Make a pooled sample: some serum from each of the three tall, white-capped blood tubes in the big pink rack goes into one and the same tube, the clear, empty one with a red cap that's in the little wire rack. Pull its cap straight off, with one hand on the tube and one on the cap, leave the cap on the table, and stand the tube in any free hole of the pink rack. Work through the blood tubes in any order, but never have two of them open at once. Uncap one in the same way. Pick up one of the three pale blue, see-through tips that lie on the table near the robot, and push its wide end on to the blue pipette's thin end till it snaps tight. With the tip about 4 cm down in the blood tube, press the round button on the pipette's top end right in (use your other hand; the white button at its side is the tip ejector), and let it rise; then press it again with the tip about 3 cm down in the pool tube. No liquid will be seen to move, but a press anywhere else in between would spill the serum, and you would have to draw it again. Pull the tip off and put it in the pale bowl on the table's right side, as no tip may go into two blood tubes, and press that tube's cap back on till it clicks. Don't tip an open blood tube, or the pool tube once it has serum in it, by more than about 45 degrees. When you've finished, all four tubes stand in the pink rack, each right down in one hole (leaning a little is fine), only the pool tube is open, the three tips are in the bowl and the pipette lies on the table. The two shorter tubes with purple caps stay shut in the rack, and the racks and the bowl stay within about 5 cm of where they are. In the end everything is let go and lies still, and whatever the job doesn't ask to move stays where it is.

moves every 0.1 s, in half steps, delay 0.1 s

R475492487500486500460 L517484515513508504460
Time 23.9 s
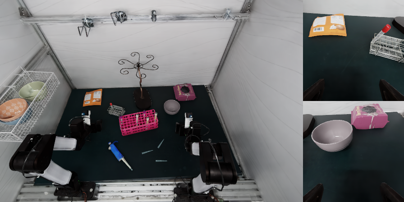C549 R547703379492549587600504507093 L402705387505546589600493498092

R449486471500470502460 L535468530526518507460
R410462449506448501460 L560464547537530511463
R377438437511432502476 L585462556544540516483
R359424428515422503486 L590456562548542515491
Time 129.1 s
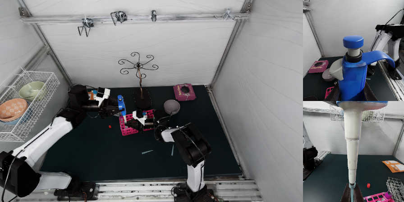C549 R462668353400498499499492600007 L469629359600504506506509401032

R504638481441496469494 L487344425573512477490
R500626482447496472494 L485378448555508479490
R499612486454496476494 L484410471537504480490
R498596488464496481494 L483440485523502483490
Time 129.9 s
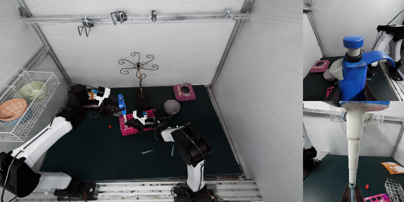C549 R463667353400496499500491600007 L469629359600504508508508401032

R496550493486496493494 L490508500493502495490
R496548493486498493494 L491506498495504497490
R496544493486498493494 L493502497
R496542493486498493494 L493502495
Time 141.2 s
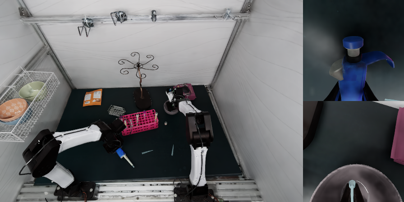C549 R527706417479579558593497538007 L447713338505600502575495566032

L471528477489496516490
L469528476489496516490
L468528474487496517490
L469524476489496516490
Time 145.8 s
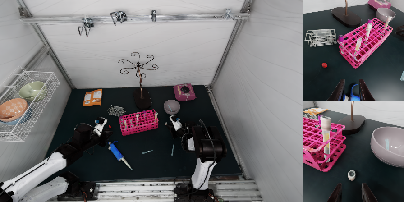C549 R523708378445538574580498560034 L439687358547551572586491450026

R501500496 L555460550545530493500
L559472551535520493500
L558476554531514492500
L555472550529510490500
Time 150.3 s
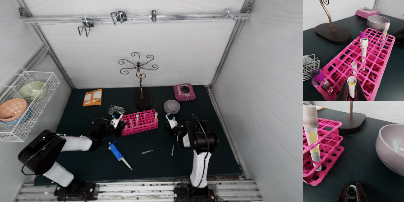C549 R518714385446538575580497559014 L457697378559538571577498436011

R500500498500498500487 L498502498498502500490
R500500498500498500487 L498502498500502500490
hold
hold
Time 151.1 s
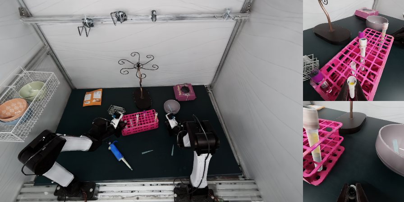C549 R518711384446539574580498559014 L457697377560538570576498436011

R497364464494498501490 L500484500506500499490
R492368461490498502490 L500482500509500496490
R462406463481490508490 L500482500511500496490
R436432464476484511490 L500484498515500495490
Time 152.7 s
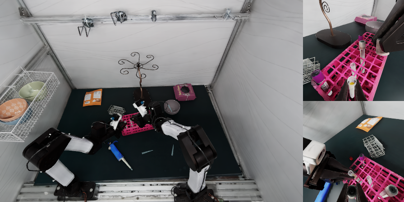C549 R465681372413539530545537581014 L457696377562529573577500436011

R478504511
R488492511
R494486511505502503490
R496484509505502503490
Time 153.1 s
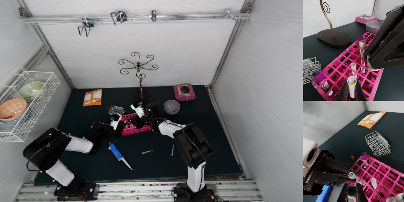C549 R462684372413539528544540581014 L457696377561529574577501436011

R496486509
R496488509
R497490507
R499494504
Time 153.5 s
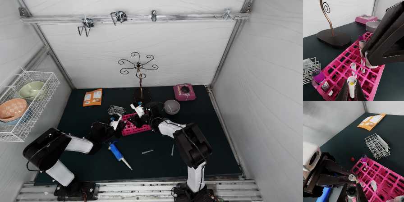C549 R461682372412538529544539581014 L457696377561529574577501436011

hold
hold
hold
R486502503500498500490
R475504505502496500490
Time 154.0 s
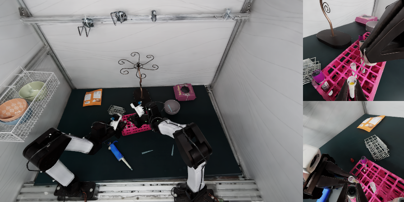C549 R461682373412538530544538581014 L457696377561529574577501436011

R463506507502494500490
R460510506500494500490
R473514506
R484518503498498498490
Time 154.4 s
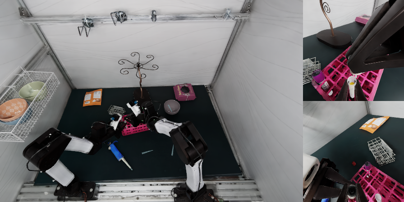C549 R455682374411537527541538583014 L457696377561529574577501436011

R496514503
R500508502
hold
hold
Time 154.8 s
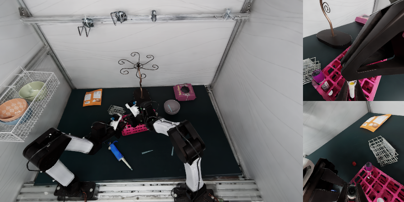C549 R454684374411538527541538583014 L457696377561529574577501436011

hold
R502508502
R503516504498500498490
R505522503495500497490
R507526503493500497490
R503518495
R501512485495498497490
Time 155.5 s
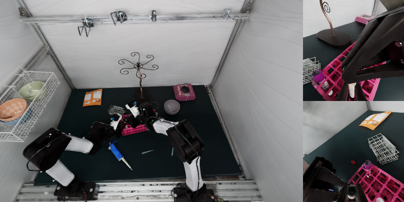C549 R454687374412539526541539582014 L457697377561529574577501436011

R500510478495496497490
R498512470495494497490
R493512467495494497490
R487512464497492496490
R482512461497490496490
R477512456499488496490
R486512450503486495490
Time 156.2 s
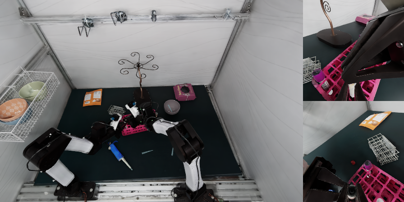C549 R454687374412539527542539582014 L457697377561529574577500437011

R495512444505484493490
R504512438507484493490
R510512437506484491490
R500512441507480493490
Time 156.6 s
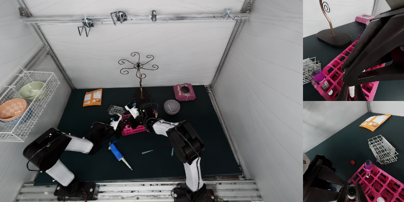C549 R454687373412539528542533585014 L457697377562529573576501435011

R486512450509478492490 L496498503
R476512454511474492490 L495498503
R469512457511474494490 L496498503
R477512458511476492490 L496498503
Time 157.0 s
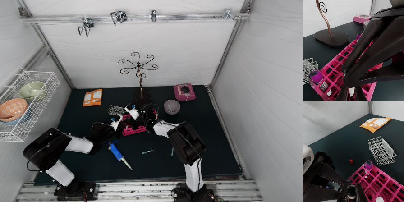C549 R455687372413539529540524588014 L458697376563529572575501434011

R485512456509476494490 L496498503
R495512456509478494490
R502512457507480493490
R501512463505482495490
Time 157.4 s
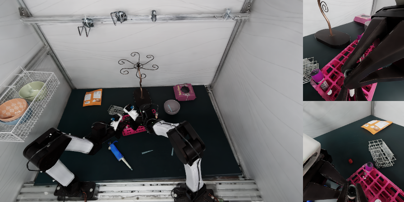C549 R454688372413539529537516591014 L458697376562529573576500435011

R498514470505482495490
R497512476503484495490
R496514482503484495490
R497512486503486495490
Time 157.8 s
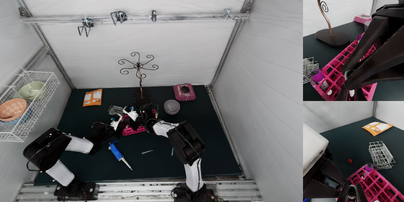C549 R454688371413539528535510593014 L458697376562529573576500435011

R500512492505486495490
R503512493507488496490
R504512497507488496490
R506512499504490497490 L502496500500502500514
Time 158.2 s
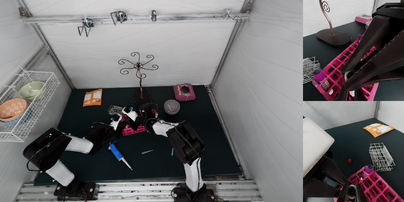C549 R454689371412540527531505595014 L457697377561529574577500436011

R504510499502492498490 L502496500500502500513
R504510497500494498490 L504494497500502500511
R505510497 L504492499
R505510497 L496486489
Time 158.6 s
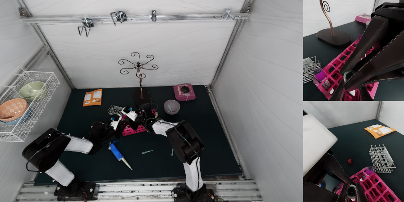C549 R453689372412539526529502596014 L457697377561530574577501436023

R505510497502494498490 L486482480
R504510497502494498490 L478478470
R503514495501494496490 L472480463
R503510495501496496490 L477484466
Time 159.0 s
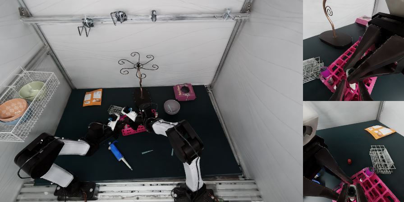C549 R453689372411539525528501596014 L454692374560528575577501437023

R504502497 L479494467496504501500
R504502497 L489508476493504504500
R504502497 L496518482491504504500
R504502497 L502520487492504502500
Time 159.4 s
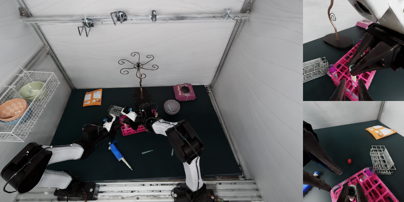C549 R453689372411539525527499596014 L451688371560527575578502437023

R504504497 L502518491494504501500
R504502497 L502514491496504501500
R504502497 L503514493
R504504497 L503512493
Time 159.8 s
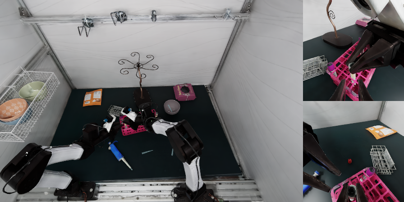C549 R453689371411540524526499597014 L451689370561528574577502436023

R504502499 L501510496
R504502499 L502508498
R504502499 L502506500
R504502499
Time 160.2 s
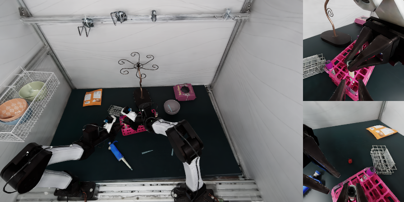C549 R453689371411540524526499597014 L451691370561530573577501436023

R504502499
R504502497 L500496502
L500496502
L500496502
L500496502
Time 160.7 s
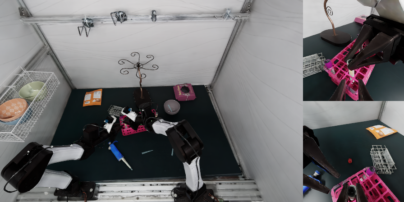C549 R454689371411540524526500597014 L451691369561530573576501436023

L500496502
L500496502
hold
hold
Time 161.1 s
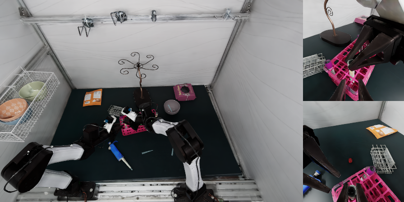C549 R454689371412540524526500597014 L451691370561530573577501436023

hold
R513560485485504489490
R527616472469506476490
R549670447449508461490
R569720425430510447490
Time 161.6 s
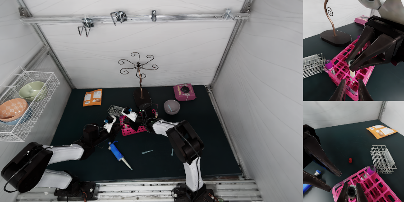C549 R454690371411540524526499597014 L451691370561530573577501436023

R595766393413514432490
R622812363395516415490
R620806366398516416490
R618802366398516416490
R589740403420512436490
R557682438442510455490
R533624463462506471490
R510562490481502487490
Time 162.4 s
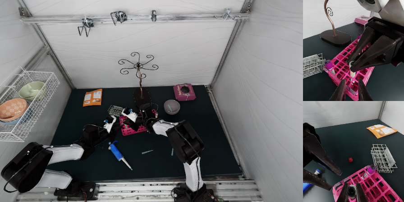C549 R454690370411540524526499597014 L451691370561530573577501436023

R504532497491500494490
R495500505500500502490
R495502505
R497506505
R497506505
R497506505
R497506505
R497506505
R497506505
R497506505
R497506505
R497506505
R497506505
R496506503
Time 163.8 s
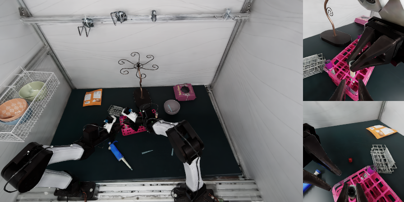C549 R454690371411539524526499597014 L451691370561530573577501436023

R498506500
R500510498
R502508498
R502508498
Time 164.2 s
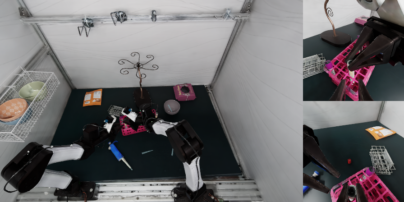C549 R454690371411538525526498596014 L451691370561529573577501436023

R524586475473504479490
R545666452449508459490
R582738410422510438490
R620806368398514416490
R666854310375518395490
R662838310379516396490
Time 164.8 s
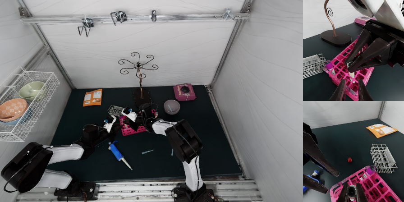C549 R454691372411540524526500597014 L451691370561529573577501436023

R662836312380516398490
R662836312380516398490
R662836312380516398490
R662836312380516398490
R662836312380516398490
R662836312380516398490
R662836312380516398490
R662836312380516398490
R662836312380516398490
R662836312380516398490
R662836312380516398490
R662836312380516398490
R500500500500500500490
hold
R497508505
R498518502493500495490
R502520500493502493490
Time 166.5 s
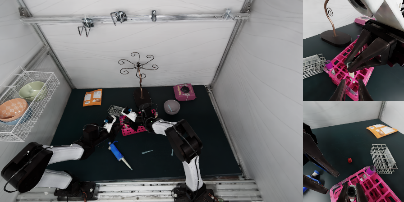C549 R453691372411540524526500597014 L451691370561529573577501436023

R504522499495502495490
R504522499495502495490
R506522499495502495490
R506514499495502495514 L508492478496520501505
R505508497495502495514 L517484454492540502505
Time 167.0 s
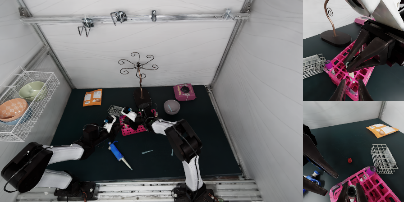C549 R453691372411540523526501597015 L451691370562530573576501435024

R505504497493502493512 L520454435494562499500
R501478496 L523430422498576498500
R494432501507498507500 L524422416497584496500
R494412501507498507500 L526426405496588499500
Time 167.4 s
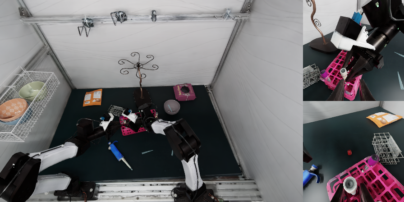C549 R455697371415548522528506596027 L452679366578526557559502419027

R498386500510496508500 L524440407494584499500
R500360500515496511500 L519448411491576498500
R528348498518500517500 L513462424491560498500
R555346499522504520500 L510480439487546498500
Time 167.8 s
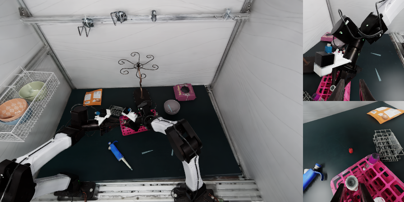C549 R455696371417552520529510595027 L455666359592524531530506405027

R596372503516520521500 L507500454486530501500
R623406502509530523500 L503510465486520501500
R631432504502538522500 L501514473488512500500
R629434513505544524500 L500512482490508500500
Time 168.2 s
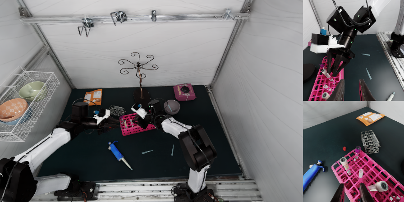C549 R472686371419550531543513590027 L457662354596524514513505401027

R629424521511546524500 L501508485492506500500
R629418523513548524500 L502508487491506498500
R624414528519546523500 L500506492494504499500
R620414529520544520500 L501504494
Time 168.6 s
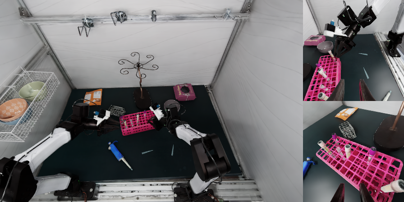C549 R495687374429551548565523573027 L457663352596524511511502401027

R585438528522532516500 L499502496
R556460527521522514500
R519474523522510510500
R498482521522502508500
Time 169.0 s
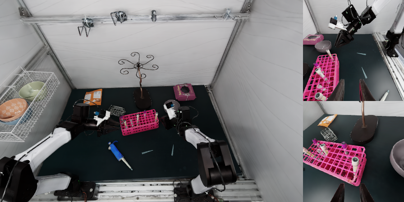C549 R510688377438550561577527557027 L457663352597524510510501401027

R489472518524498507500
R491456516526498507500
R491442516528498507500
R491436516527496505500
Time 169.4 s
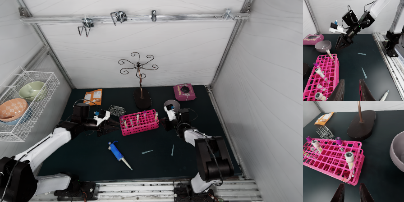C549 R511693378439550561579528555027 L457663352597524510510501401027

R490440512525496505500
R490442512524496505500
R492444510524496505500
R491450508519496504500
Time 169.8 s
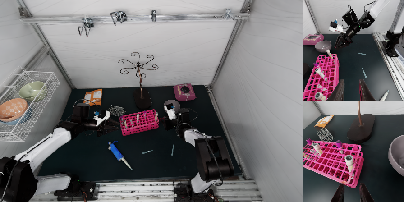C549 R511691379439548563579527556027 L457663352597524510510501401027

R493458504515496503500
R494478501509496502500
R494494499
R496502499
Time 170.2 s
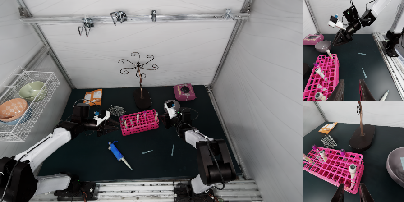C549 R510685380437541566578523559027 L457663352597524510510501401027

R498504498
R500506498
R500506498
R500506498
R500506498
R500506498
R502506500
R502506500
R502506500
R492516512
R483528526502502500500
R471540538
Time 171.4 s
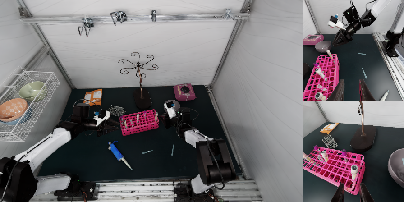C549 R509686380436542565577524560027 L457663352597524510510501401027

R467536549504502499500
R472514553508504500500
R476492556513504502500
R489482545513506502500
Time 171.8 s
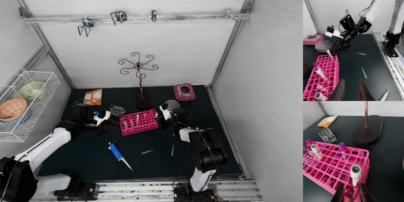C549 R504695383435545562576526560027 L457663352597524510510501401027

R496482533511506502500
R501484524508506500500
R502486522506506501500
R502488520506506501500
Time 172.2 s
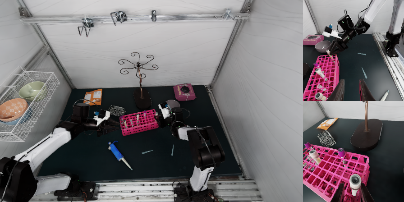C549 R502694386436543563576524561027 L457663352597524510510501401027

R502486520506504501500
R499488516504504501500
R500492512
R501498506
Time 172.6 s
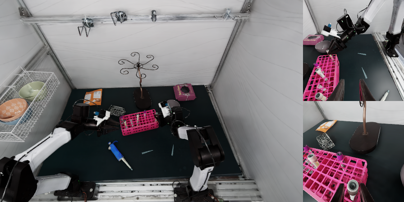C549 R502693388436542565577523560027 L457663352597524510510501401027

hold
hold
hold
hold
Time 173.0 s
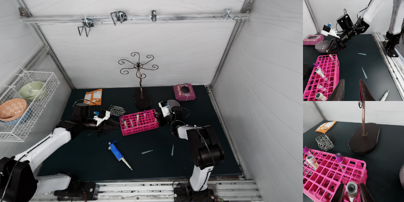C549 R502693388437541566577523559027 L457663352597524510510501401027

hold
R500500500500500500473
R500500498500500500473
R500502500500500500487
R500502500500500500487
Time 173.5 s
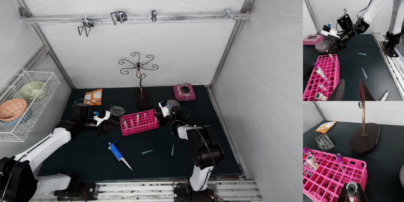C549 R502693388437541566577523559015 L457663352597524510510501401027

R500500500500500500487
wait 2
R502482498505500495490 L504502501500502500500
R502462498512500489490 L509504502500504500500
R499426494520500486490 L517508503500508500500
R498392488527500484490 L524512505500514500500
R493360483536496485490 L532516508500518500500
